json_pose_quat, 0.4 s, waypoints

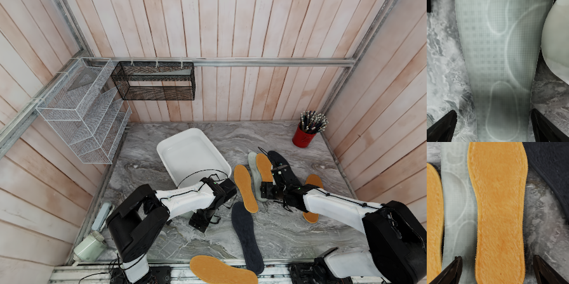R 309 -198 31, 52 7 -85, -2 -100 -10, 81. L 201 103 21, 6 21 -98, 90 -43 -4, 85. Camera -51 61 801, 63 -1 -77, -2 -100 0
{"right": {"position": [0.309, -0.198, 0.031], "rotation": [0.043, -0.961, 0.022, -0.271], "gripper": 0.081}, "left": {"position": [0.201, 0.103, 0.021], "rotation": [0.073, -0.843, -0.527, -0.083], "gripper": 0.085}}

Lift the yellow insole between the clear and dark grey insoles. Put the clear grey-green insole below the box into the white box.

{"right": {"position": [0.303, -0.201, 0.012], "rotation": [0.043, -0.962, 0.020, -0.267]}, "left": {"position": [0.202, 0.094, 0.008], "rotation": [0.061, -0.847, -0.521, -0.086]}}
